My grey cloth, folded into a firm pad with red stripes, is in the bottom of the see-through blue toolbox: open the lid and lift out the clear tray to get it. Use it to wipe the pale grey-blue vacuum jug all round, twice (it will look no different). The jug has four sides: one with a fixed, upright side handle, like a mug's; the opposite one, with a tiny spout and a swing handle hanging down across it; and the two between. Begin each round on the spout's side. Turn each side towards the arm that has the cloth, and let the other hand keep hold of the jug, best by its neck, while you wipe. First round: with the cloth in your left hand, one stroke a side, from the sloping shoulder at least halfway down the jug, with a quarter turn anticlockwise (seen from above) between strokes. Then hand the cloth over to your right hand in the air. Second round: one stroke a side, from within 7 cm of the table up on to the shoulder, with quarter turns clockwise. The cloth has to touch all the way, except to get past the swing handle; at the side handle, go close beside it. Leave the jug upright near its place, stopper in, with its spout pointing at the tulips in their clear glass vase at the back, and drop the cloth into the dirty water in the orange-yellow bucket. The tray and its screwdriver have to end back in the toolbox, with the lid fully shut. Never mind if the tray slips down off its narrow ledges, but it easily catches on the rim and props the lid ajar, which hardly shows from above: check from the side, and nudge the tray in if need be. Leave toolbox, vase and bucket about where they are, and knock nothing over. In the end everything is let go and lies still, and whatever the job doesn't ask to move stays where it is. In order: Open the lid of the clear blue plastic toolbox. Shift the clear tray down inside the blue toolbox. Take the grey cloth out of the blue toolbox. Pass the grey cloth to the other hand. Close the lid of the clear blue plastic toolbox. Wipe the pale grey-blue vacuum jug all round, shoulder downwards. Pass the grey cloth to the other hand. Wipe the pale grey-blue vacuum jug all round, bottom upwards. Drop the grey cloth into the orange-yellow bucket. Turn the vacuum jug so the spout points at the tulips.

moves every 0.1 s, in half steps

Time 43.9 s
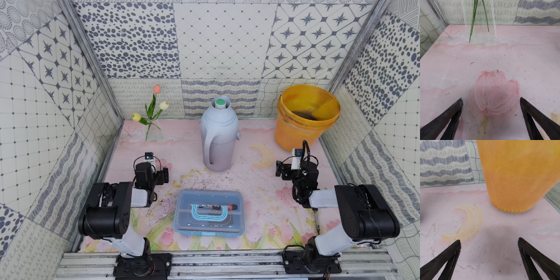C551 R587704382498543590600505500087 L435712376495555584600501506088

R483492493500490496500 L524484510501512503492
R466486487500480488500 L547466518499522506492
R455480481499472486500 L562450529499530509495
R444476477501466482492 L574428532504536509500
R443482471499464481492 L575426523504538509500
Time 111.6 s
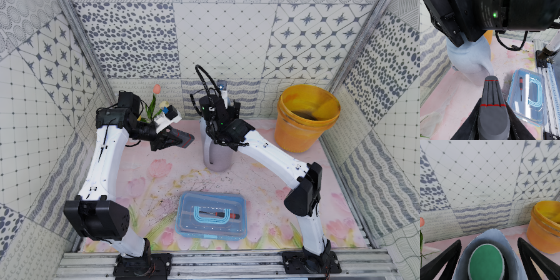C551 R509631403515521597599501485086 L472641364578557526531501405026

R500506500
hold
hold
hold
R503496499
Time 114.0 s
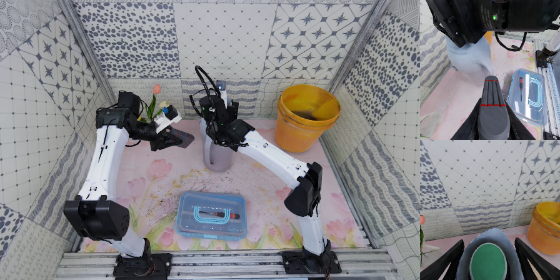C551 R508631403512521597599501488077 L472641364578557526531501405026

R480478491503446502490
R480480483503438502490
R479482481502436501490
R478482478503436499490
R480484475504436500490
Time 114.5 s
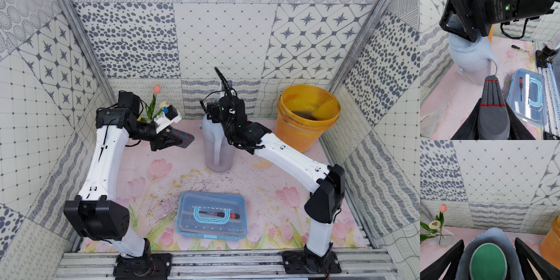C551 R508631402483522596598501517077 L472641364578557526531501405026

R482484471504436500490
R481486468504436500490
R479486469503436499490
R475488467503436499490
R473488466503434499490
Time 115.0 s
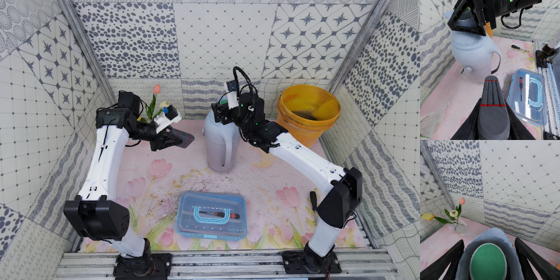C551 R509631401455523586589501546077 L472641364578557526531501405026

R471490462503434502490
R470490457503432502490
R470490452502432501490
R471492451502430501490
R471492451502430501490
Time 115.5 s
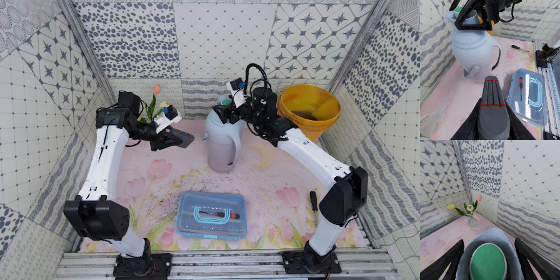C551 R508631399430522568570501572077 L472641364578557526531501405026

R473494452500432500490
R475494455500434500490
R477494459502436501490
R479494460501436503490
R482496464501438503490
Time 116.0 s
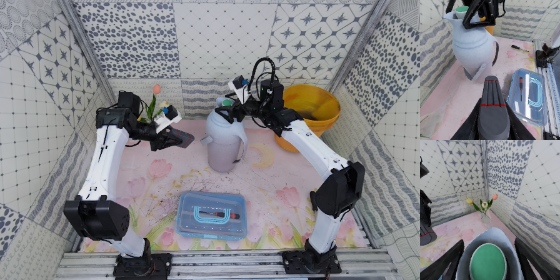C551 R507631398413523544545501589077 L472641364578557526531501405026

R484496468502442504490
R486498469502450504490
R483500469502456504490
R484500468503466502490
R486500469502474501490
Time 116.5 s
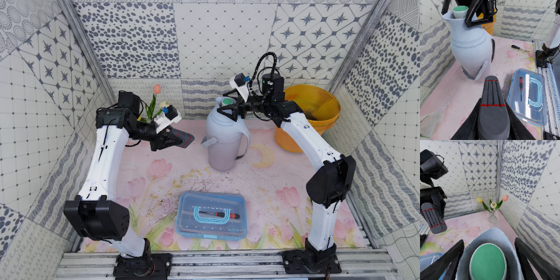C551 R507631398406522527528501596077 L472641364578557526531501405026

R489500471502480501490
R490500473502482501490
R489500475501484503490
R490500478501486503490
R493502484499490502490
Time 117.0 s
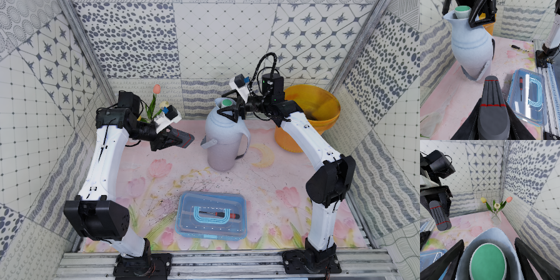C551 R506631396405521522522499597077 L472641364578557526531501405026

R494502487497494501490
R495502493
R496502495
R498502496
R498502496
R497502498
R497502498
R497504498
R497502498
R498502499
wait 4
R499502502
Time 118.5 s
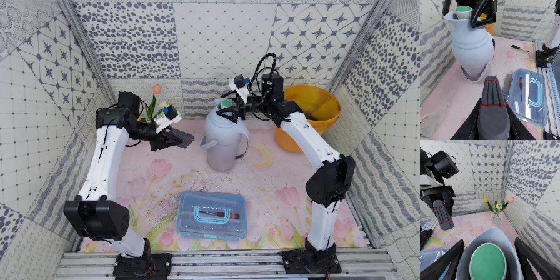C551 R506631395404521520520499598077 L472641364578557526531501405026

R499504506
R497504510
R497504512
R498500511
R499496506
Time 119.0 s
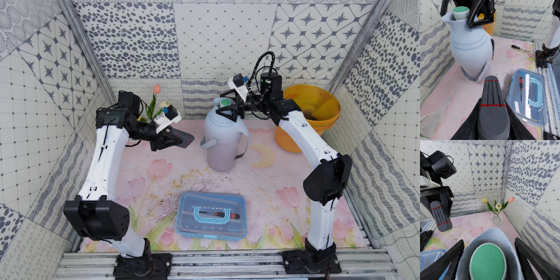C551 R505631397404522520520501598077 L472641364578557526531501405026

R501490503500500500514
R500484500501500503510
R501458498504498509509
R503434499511496518500
R525402496517496526500
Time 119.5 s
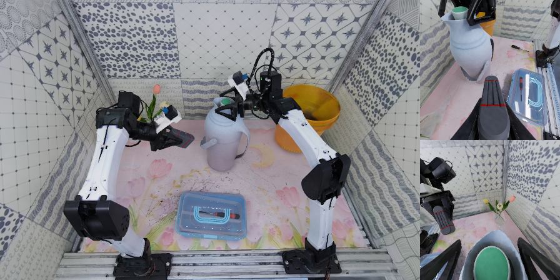C551 R504629397404521518520509597086 L472641364578557526531501405026

R549374491527498534500
R580386498533512526500
R603406502534526517500
R603418506536532509500
R579424504536544505500
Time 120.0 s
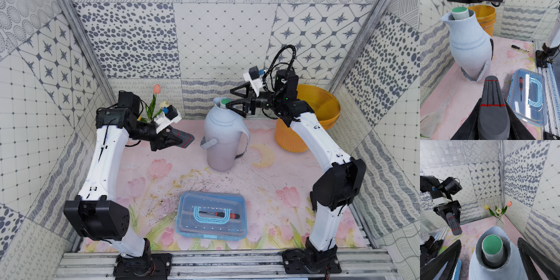C551 R515622395403512523524512596086 L472641364578557526531501405026

R555438502533554503500
R537450501529564503500
R530446504530568504500
R529442510531572502500
R535442516531576502500
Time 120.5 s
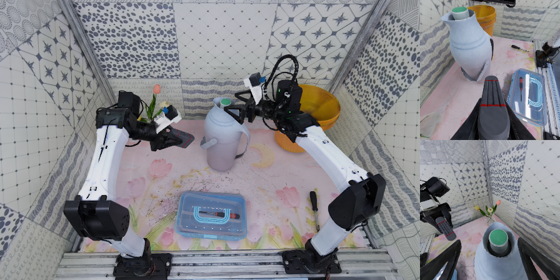C551 R514622390413514547549510587086 L472641364578557526531501405026

R539446520529580503500
R543450522527582502500
R545450526524582502500
R548450528524584502500
R552454530522584501500
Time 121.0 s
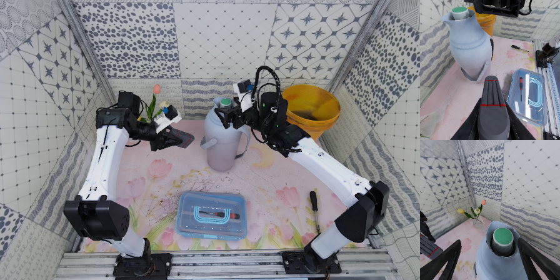C551 R510624388435517574575506565086 L472641364578557526531501405026

R553458528520584502500
R552464530518578501500
R547470534514570499500
R542474539513560498500
R545470533513548501500
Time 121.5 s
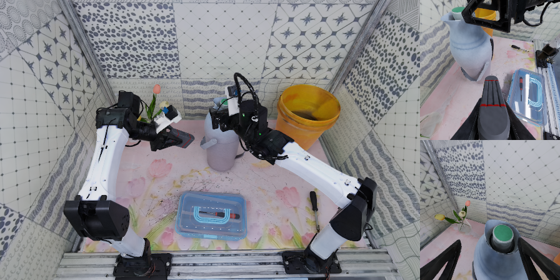C551 R508626389460519590592502540086 L472641364578557526531501405026

R546466529513542501500
R542462527514538504500
R534460529514536504500
R528466528512534503500
R528470528511534502500
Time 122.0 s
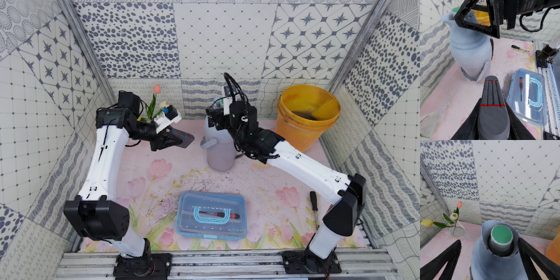C551 R507627391472520594596501528086 L472641364578557526531501405026

R533468524512530503500
R537466519512526503500
R541466517513522501500
R538466518513518501500
R536466518513518501500
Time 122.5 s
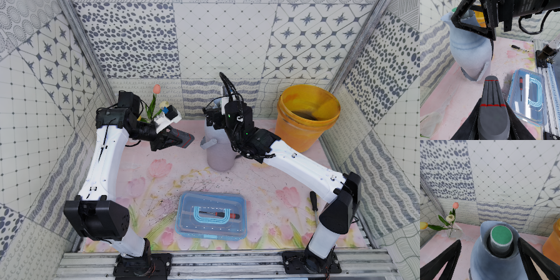C551 R507627392477520595597501523086 L472641364578557526531501405026

R534466517512516503500
R530466515512514503500
R522468513512510503500
R516472509510508503500
R510480506505504503500
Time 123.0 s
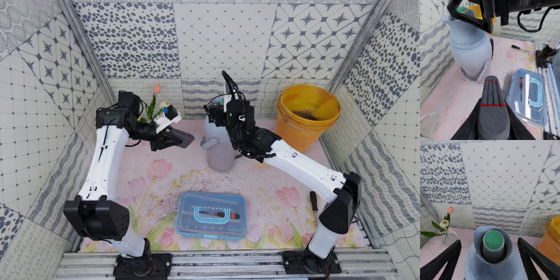C551 R511624393483516597599500517086 L472641364578557526531501405026

R504488500
hold
R498504499
R498504499
R498504499
R498504499
R498504499
R498504499
R498504499
R498504499
R498504499
hold
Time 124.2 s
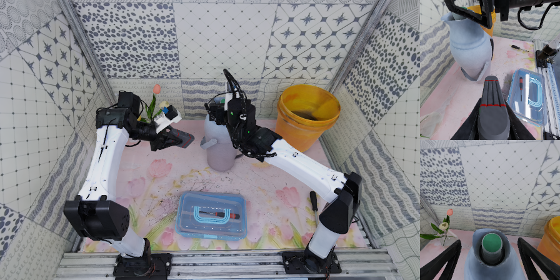C551 R511623394483515598599501517086 L472641364578557526531501405026

hold
hold
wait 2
R505520499496500500500
R508540498488500500500
R506550506488500497500
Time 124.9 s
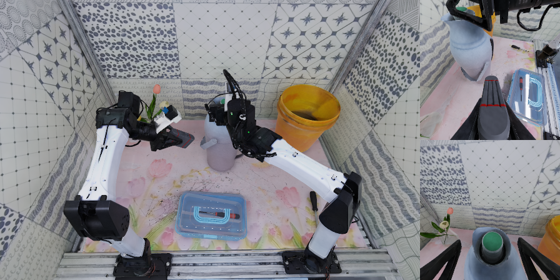C551 R511625394483517597598501517086 L472641364578557526531501405026

R504554514488500497500
R499540522492500498500
R495534529
R489534531
R488522528
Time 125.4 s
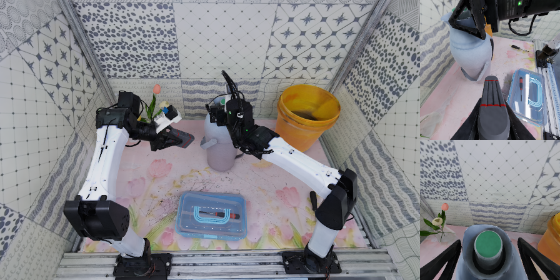C551 R512631398484521596599500517086 L472641364578557526531501405026

R491508523
R494502518
R494502518
R493506519
R492508521
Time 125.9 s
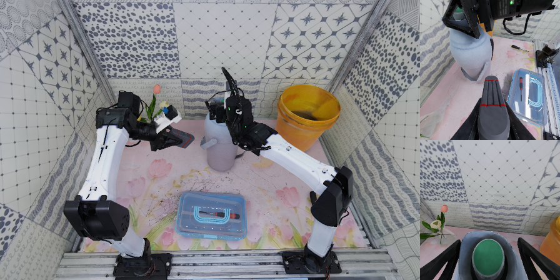C551 R511630402483521596599501517086 L472641364578557526531501405026

R494510515
R495510509
R495510504
R494508503
R495508504
R495508504
R496508502
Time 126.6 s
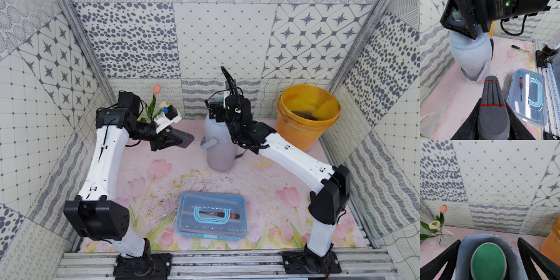C551 R511631403483521596599501517086 L472641364578557526531501405026

R497504501
hold
hold
hold
R500500500500502500477
R500500500500502500477
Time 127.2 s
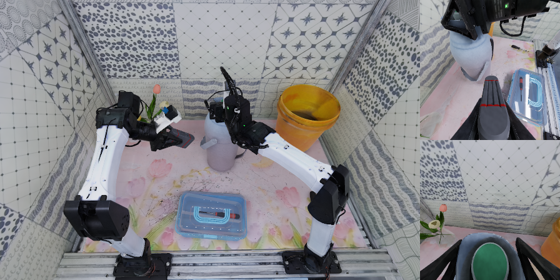C551 R510631403483522596598501517080 L472641364578557526531501405026

R502500501501502498484
R503500502501502498484
R503500502502502501484
R493494496502488501490
R483486490503474499490
R479486481503458499490
R478486471503446499490
R477486459503438499490
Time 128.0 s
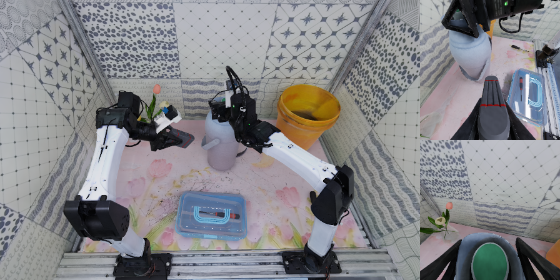C551 R510631403471522593596501530080 L472641364578557526531501405026

R475486451503434499490
R477488447503432499490
R481488445503434499490
R488490445503436499490
R491490444503436499490
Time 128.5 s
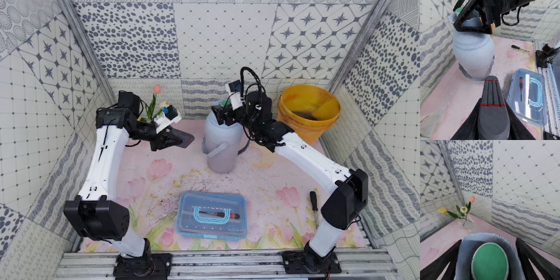C551 R508631398441522577580501561080 L472641364578557526531501405026

R493492448503438499490
R493492452503438499490
R493494452503438499490
R490494453501436498490
R490494457501438498490
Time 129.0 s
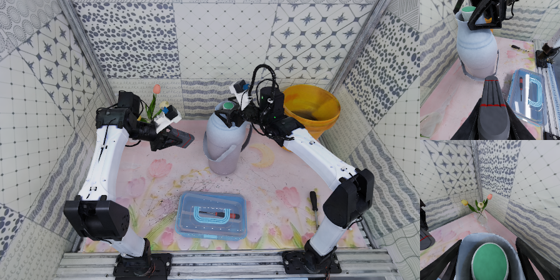C551 R509631395419522555556501583080 L472641364578557526531501405026

R490496462500438500490
R492496463502438501490
R490496462502438501490
R489496463502440501490
R490498466502444501490
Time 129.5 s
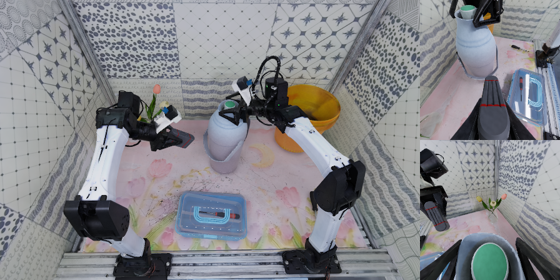C551 R509631395407523530531502595080 L472641364578557526531501405026

R493498468502452504490
R495500469502458504490
R495500469502468504490
R494500471503476502490
R495500472502482501490
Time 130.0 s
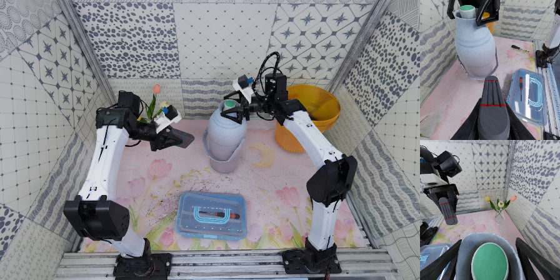C551 R509631394404522516516501599080 L472641364578557526531501405026

R497500477502486501490
R498500480502488501490
R497500482502490501490
R497500485499492502490
R500502488
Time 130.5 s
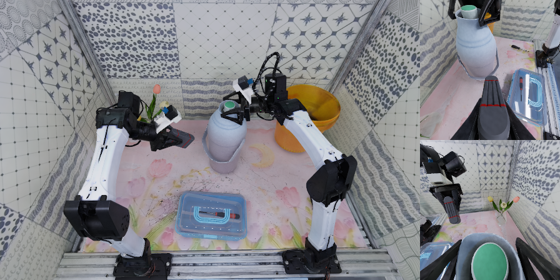C551 R509631393403522512513500599080 L472641364578557526531501405026

R499502490
R498502492
R500502493
R499502495
R500502496
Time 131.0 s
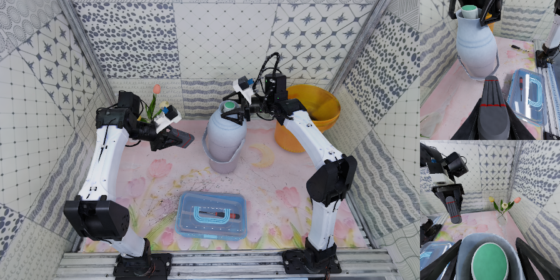C551 R509631392403521511511500599080 L472641364578557526531501405026

R500502496
hold
hold
hold
hold
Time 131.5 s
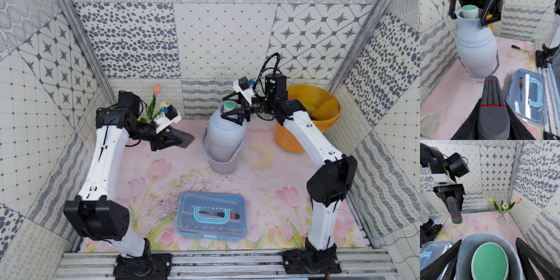C551 R508631392403520510510499599080 L472641364578557526531501405026

hold
R499508502 L527500513
R497510505 L554498527501498498490
R498514508 L563498534
R497514510 L573500538500498500490
R495514513 L574506540500496500490
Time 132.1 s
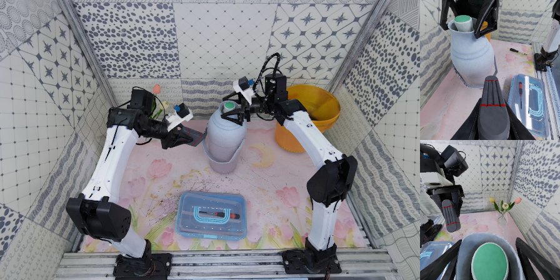C551 R509631392403520510510499599080 L483640365580556524528501404026

R495514513 L565510540499496502490
R495514513 L571508537502500501490
R495512513 L575506539502502501490
R495512513 L568502537504502500490
R495512513 L541506554507500500490
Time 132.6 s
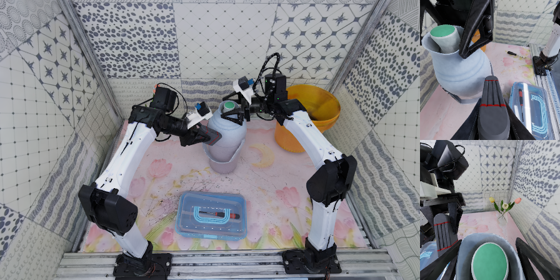C551 R508631392403520510511500599080 L497641368581556519523499403026

R496512511 L507510571510494499490
R496512507 L492518569514490499490
R495510504 L487526557519486499490
R496510502 L492550534517488498490
R494510499 L490572522516488500490
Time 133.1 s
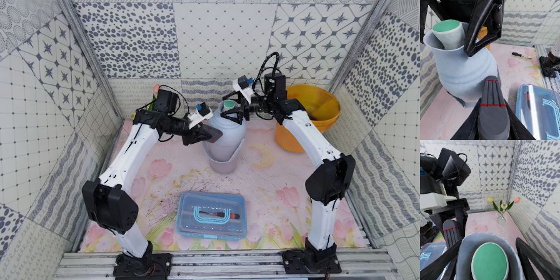C551 R508631393403520511512501599080 L497647372582553523525503403026

R495510497 L491558527515488502490
R495510497 L492564537512484503490
R495510497 L494574545511480504490
R495510497 L493574547511478504490
R494510494 L493576547512474507490
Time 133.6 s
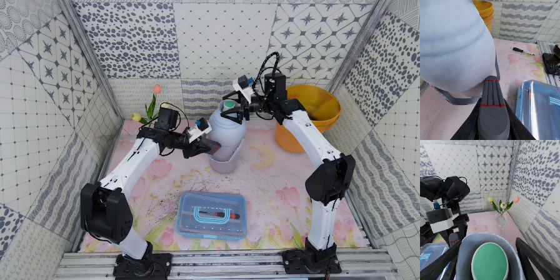C551 R508631394403521512513501599080 L496662370581554524528500404026

R494510494 L494574550514472508490
R494510494 L495560548517474507490
R494510494 L499554537515476506490
R494508494 L502550524511478504490
R494508494 L504538505504488505490
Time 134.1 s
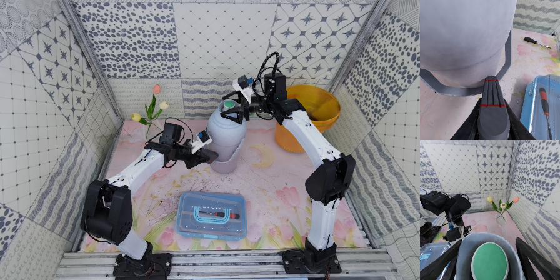C551 R508631394403521512512501599080 L495679371574559530539499408026

R496510495 L505522487498498503490
R498510496 L501488466
R498512496 L497478441499502502490
R499506497 L472470433498494499490
R498500499498498496490 L448468442498488499490
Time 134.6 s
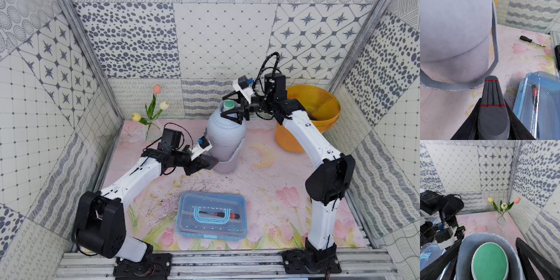C551 R508631393403520511511500599080 L494676362575559530538499408026

R498496499 L430478450498482499490
R500492500 L440492468496484500490
R503488499498502499514 L443486474494474503490
R503480502499502502507 L442474480493464505490
R504454500501500510506 L449458500491452508490
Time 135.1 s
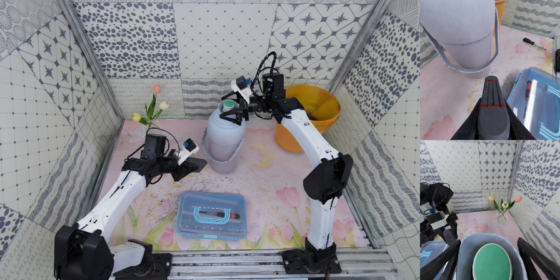C551 R507632393403522510510500599085 L483670355570559541551499414026

R505424499502500520500 L457446522491444511490
R529388494505498528500 L470436540492438509490
R553356489511498537500 L473426547496436507490
R554368490516500532500 L473452538497450505490
R579386495521514524500 L468454535498450503490
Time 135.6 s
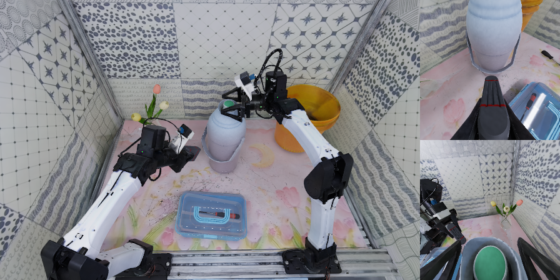C551 R509628394401514507509509599085 L479656359553562559574500433026

R598394499526528515500 L469452533499448502490
R591398495528528512500 L477452528500456500490
R573392489531538511500 L480436530507458495490
R556396484529544510500 L480430530511458493490
R542406483526542511500 L487434527511464493490
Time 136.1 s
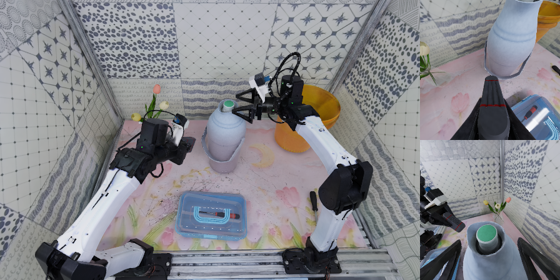C551 R520627393404515523525509596085 L477645362541559570587499450026

R533398487528550512500 L489452523509472496490
R527398490528556512500 L488478521505480499490
R526402492527564513500 L490496517502486501490
R529398494527568513500 L493498517501490503490
R535394500528572516500 L495496516503492502490
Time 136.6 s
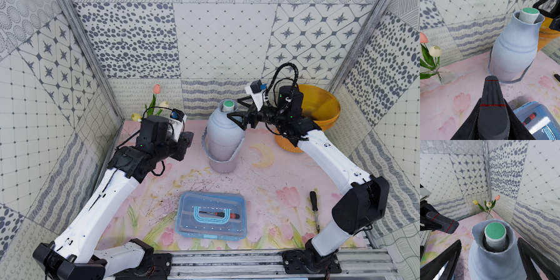C551 R517628388414518547549506587085 L476642363536557574590498457026

R539392504528574516500 L495496516503494502490
R540394507527576518500 L497492512504494500490
R543398506524576519500 L499488509
R544400507523576520500 L500486507
R547402507523576520500 L501488505
